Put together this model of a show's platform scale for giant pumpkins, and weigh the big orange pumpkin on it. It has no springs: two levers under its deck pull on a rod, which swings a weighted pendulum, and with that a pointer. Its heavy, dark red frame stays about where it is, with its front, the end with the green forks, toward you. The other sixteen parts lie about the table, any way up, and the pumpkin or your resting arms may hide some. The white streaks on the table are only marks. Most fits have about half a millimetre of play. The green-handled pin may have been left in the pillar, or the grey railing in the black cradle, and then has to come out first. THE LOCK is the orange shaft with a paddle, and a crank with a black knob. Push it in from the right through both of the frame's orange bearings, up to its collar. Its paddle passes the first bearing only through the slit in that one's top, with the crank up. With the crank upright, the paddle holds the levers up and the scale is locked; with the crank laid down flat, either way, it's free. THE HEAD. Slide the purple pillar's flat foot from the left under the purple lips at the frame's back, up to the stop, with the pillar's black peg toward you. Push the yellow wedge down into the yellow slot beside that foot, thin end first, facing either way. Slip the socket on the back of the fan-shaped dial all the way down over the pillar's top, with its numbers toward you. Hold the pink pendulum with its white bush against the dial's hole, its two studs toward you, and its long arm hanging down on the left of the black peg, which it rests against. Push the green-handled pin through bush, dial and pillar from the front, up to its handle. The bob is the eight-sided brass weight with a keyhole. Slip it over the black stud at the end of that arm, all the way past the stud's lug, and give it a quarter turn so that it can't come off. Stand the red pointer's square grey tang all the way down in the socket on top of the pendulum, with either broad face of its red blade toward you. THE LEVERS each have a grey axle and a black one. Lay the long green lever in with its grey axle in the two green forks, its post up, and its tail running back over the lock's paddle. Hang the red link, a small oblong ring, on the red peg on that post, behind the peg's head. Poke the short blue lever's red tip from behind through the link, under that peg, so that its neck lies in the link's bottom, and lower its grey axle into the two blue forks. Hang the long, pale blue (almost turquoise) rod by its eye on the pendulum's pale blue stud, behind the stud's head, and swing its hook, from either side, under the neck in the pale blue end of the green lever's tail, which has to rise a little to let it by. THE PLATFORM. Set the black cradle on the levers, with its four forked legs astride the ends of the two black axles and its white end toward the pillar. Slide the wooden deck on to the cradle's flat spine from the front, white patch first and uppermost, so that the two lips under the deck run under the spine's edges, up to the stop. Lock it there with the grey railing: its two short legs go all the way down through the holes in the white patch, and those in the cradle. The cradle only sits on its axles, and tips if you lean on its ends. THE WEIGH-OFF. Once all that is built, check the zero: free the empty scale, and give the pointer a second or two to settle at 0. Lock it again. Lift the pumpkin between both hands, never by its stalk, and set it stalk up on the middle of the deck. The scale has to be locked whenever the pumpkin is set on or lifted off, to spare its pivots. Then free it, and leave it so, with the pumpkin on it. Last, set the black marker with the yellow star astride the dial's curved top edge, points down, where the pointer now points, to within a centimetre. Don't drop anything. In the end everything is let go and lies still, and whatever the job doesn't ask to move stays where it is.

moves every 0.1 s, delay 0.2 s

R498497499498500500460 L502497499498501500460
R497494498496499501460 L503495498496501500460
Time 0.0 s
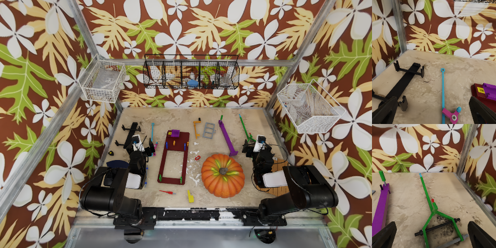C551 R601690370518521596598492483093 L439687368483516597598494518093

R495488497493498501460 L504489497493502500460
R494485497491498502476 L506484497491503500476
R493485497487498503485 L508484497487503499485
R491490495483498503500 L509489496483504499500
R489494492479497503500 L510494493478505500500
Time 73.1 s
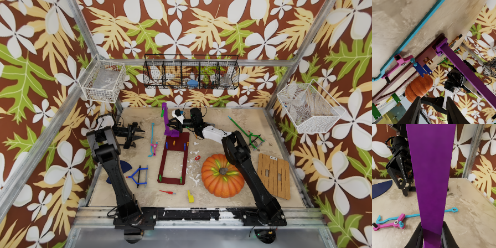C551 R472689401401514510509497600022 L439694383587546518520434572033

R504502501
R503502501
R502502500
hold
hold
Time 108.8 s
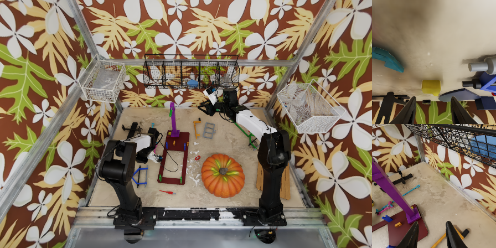C551 R521661411419538545553513584035 L431714354449586506490501400045

L496513501
L497511502
L498509501
L498509501
L498509500
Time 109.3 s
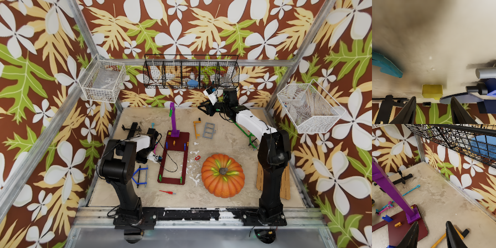C551 R521661411419538545553513584035 L430716355449586506490502400045

L498509500
L498508500
L499504500
hold
hold
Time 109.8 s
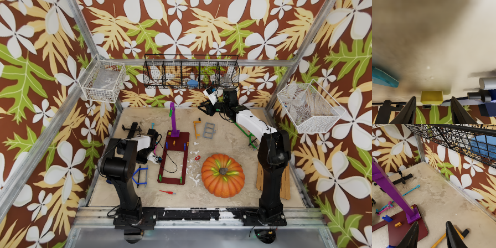C551 R521661411419538545553513584035 L429718355449586505490500401045

hold
hold
L500500500500500500460
L500500500500500500460
L500500500500500500475
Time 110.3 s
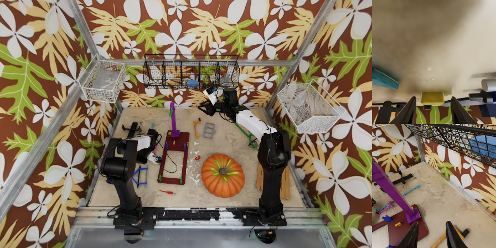C551 R521661411419538545553513584035 L429718355449586505489500401025

L500500500500500500476
L500500500500500500476
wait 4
R492511498496498500500 L500491500
R484523495493496501500 L500481500
R478535494488495501500 L500478500501498499490
R475541493485494502500 L501474503503497497490
R473537492486493503500 L501474506506497496490
R473534491486493504500 L502476506508494493490
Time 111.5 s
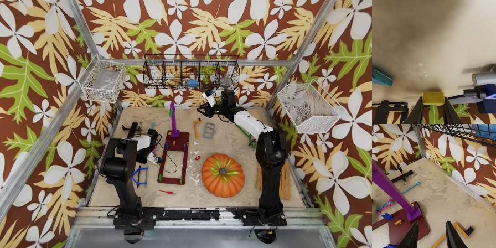C551 R518671412418542540551521583035 L429716354449586503490497401025

R474532491486494504500 L504477506509492491490
R474531492486494504500 L505478507510491489490
R473533491485493504500 L507477509512490488490
R473535490484493504500 L508477509513489486490
R474535490484493503500 L509477510513489486490
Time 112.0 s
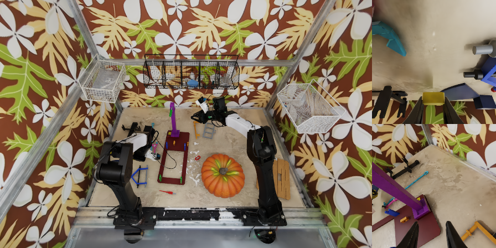C551 R510687410415545527545537581035 L428711354454589505497505400025

R474536489483493503500 L510476511514488485490
R473536489483493503500 L511476513515487484490
R476532488484494503500 L510477512514488485490
R479529487485494503500 L512476515515487484490
R481525487487494503500 L514474517517486482490
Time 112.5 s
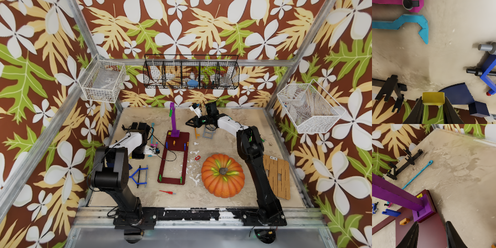C551 R501702409412546513539552576035 L429707356466593511512516402025

R486514490491496502500 L516473520518484480490
R490506492494497502500 L517471522520484479490
R493500492496497501500 L519471526521483479490
R494497494497498501500 L520472528522483479490
R494498494498498501500 L522472530522483479490
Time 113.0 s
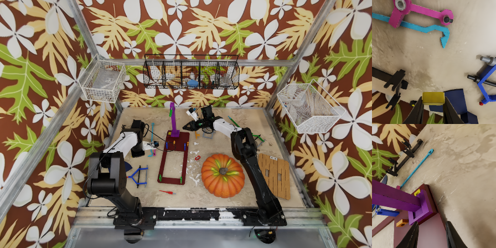C551 R498709407411546506536560571035 L432702358480596518533524409025

R495501493497498501500 L522472532522483479490
R495501494498498501500 L524473533523483478490
R496502496 L526474533523483478490
R498502498 L527475533523484478490
L528477533522484478490
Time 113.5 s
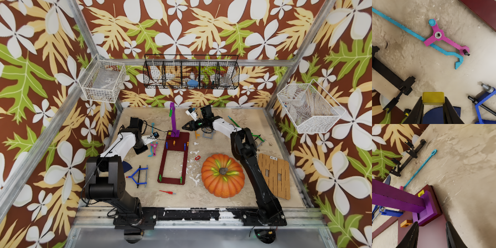C551 R497708406411545504535561571035 L437699364493595532554530422025

L530478534522484478490
L531477536523484478490
R501499501 L531476536524484477490
L531476538524484477490
L531475539524484478490
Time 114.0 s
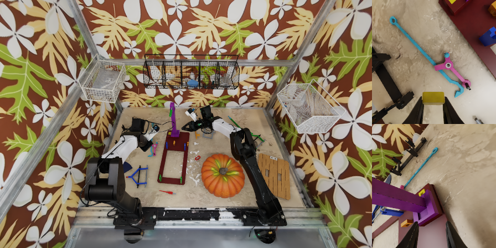C551 R496709405411545503534562571035 L445699372503587548576529443025

L531475540524484478490
L530478539524485479490
L528483537522484480490
L526485536521485480490
L526483537521485481490
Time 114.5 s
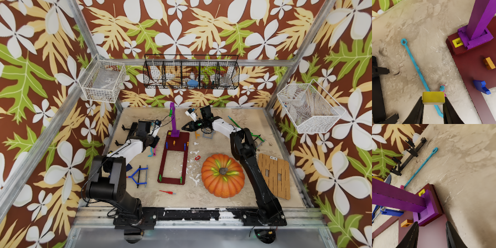C551 R496709405411545503534562571035 L455698381509576565590521463025

L525482537522485481490
L526482536522484481490
L525482533522485482490
L523482532521486482490
L516478525518490486490
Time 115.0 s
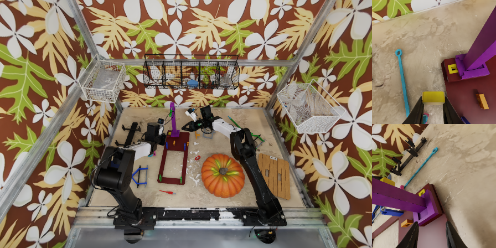C551 R496709405411545503534562571035 L464702389508564576598510481025

L514479523515493490490
L513479521513496493490
L516483521511498494490
L516483520510499495490
L515477521510499495490
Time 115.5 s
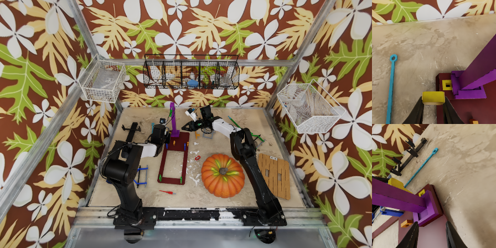C551 R496709406411545503534562571035 L468705394506559581599504490025

L513475521511499495490
L512476521512500494490
L512478521512500494490
L512478521513500494490
L512478521513500494490
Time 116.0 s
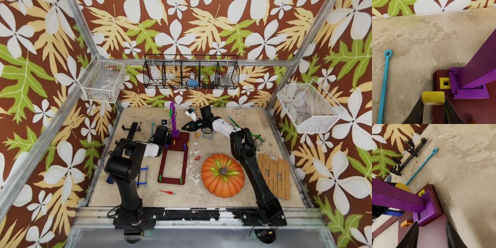C551 R496709405411545503534562571035 L469708394505560580599504491025

L512478521512500494490
L511478520511501494490
L511478519511501494490
L511478519511501494490
L511478519511501494490
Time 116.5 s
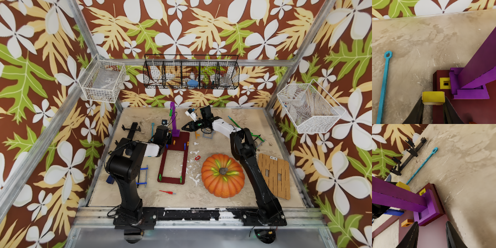C551 R496709405411545503534562571035 L469708394505559581600504491025

L511478519511501494490
L511478519511501494490
L511478519511501494490
L511478519511501494490
L511478519511501494490
L511478519511501494490
L511478519511501494490
R500500500 L500500500500500500490
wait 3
L502500500
L502492498
L501485496
L500478497
L501472499
L504469506504500498490
L507466513507500497490
L511467521512501495490
L513468525515501493490
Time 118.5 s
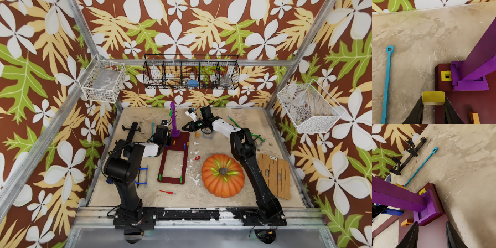C551 R496709405411545503534562571035 L468707392503564577599506491025

L514471524515502493490
L515475525515502493490
L515478523514502493490
L515477523514502493490
L514476524515502493490
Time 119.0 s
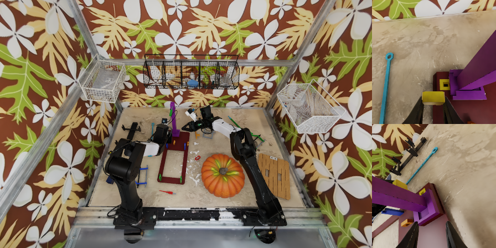C551 R496709405411545503534562571035 L470707394504561579599505491025

L514476524515502493490
L513479523515502493490
L513479521514502493490
L512479519513502494490
L511479517511501494490
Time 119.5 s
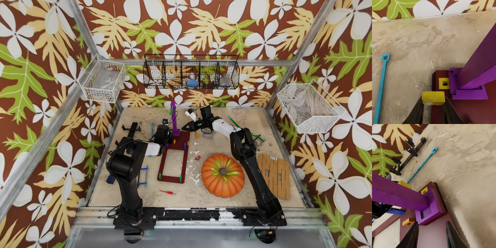C551 R496709405411545503534562571035 L470708396505558581599504491025

L511479516511501494490
L511479515511502494490
L511479515511502494490
L511479515511502494490
L510479515511501494490
L510479515511501494490
L511479515511502494490
L511479515511502494490
L511479515511502494490
L510479515511501494490
L510479515511501494490
L500500500500500500490
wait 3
L500498498
L500497496
L500495495
L500493493501500499490
L498488494502501499490
L497482495504501498490
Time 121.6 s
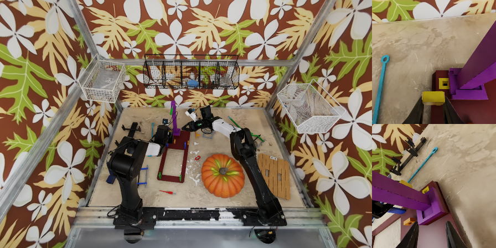C551 R496709405411545503534562571035 L470708396505557582599504491025

L498477498506501497490
L501472499507502496490
L504468502508503496490
L507464503509503496490
L508463504510503495490
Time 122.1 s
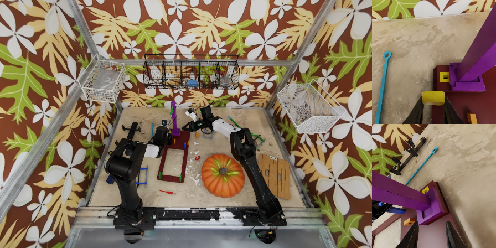C551 R496709405411545503534562571035 L470707393506557582599503490025

L509464503510503496490
L507469503509503496490
L506473504508502496490
L506475504507502497490
L506476504507502497490
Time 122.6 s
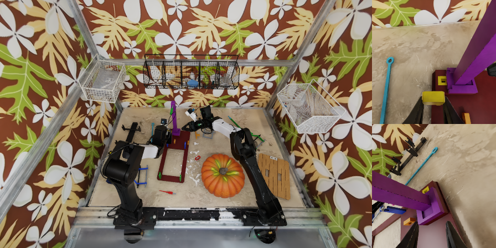C551 R496709405411545503534562571035 L470702393508554583599502489025

L506476504507502497490
L506476504507502497490
L505478504507502497490
L504485504505501498490
L503492503503501499490
L502497502
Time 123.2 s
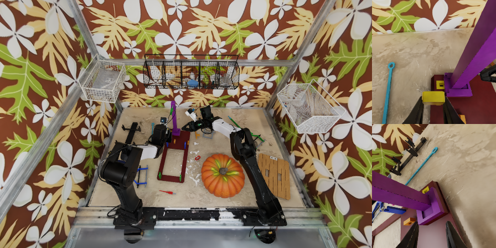C551 R496709405411545503534562571035 L471697394510550586599500489025

L501498501
L501498501
hold
hold
hold
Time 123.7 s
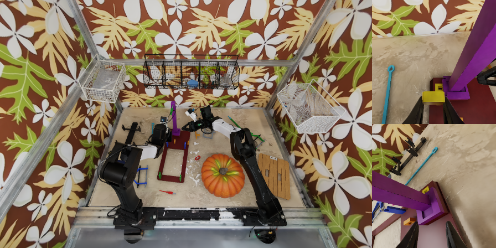C551 R496709405411545503534562571035 L471696394510549586599500488025

hold
L501501507
L503502512
L504503518
L505507522500499501490
L505513519
L504514516
L504513513
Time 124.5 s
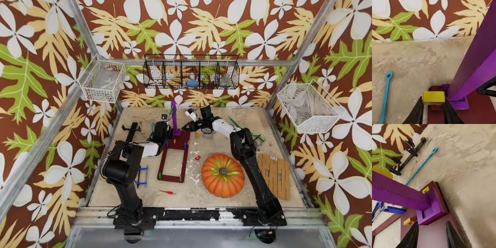C551 R496709405411545503534562571035 L473696400511547587599500488025

L503512512
L501514509
L500516506
L499514504
L499514504
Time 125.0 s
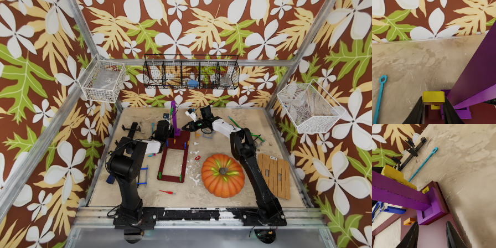C551 R496709405411545503534562571035 L475698402511548587599500487025

L499515503
L499516503
L498515502
L498513501
L498512501
